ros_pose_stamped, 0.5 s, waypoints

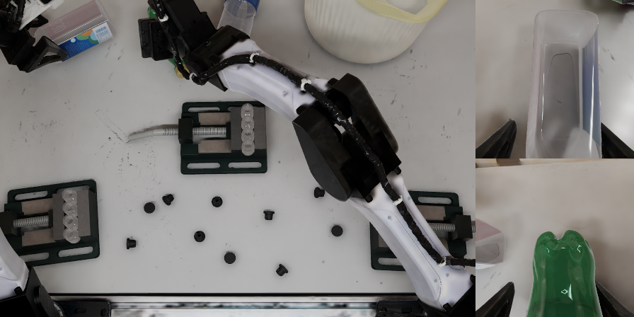R 511 140 34, 63 42 -65, 32 -91 -27, 76. L 490 345 37, 31 -51 -81, -85 -52 0, 76. Camera -34 3 878, 33 1 -94, 0 -100 -1
right_pose: {position: {x: 0.5112, y: 0.1402, z: 0.0344}, orientation: {x: -0.903, y: -0.097, z: -0.372, w: 0.191}}
right_gripper: {position: 0.0760}
left_pose: {position: {x: 0.4904, y: 0.3454, z: 0.0372}, orientation: {x: 0.829, y: -0.464, z: 0.272, w: 0.153}}
left_gripper: {position: 0.0761}

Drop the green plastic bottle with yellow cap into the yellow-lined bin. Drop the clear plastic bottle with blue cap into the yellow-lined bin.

right_pose: {position: {x: 0.5129, y: 0.1379, z: 0.0333}, orientation: {x: -0.905, y: -0.094, z: -0.371, w: 0.185}}
right_gripper: {position: 0.0156}
left_pose: {position: {x: 0.4864, y: 0.3411, z: 0.0297}, orientation: {x: 0.831, y: -0.465, z: 0.261, w: 0.155}}
left_gripper: {position: 0.0117}
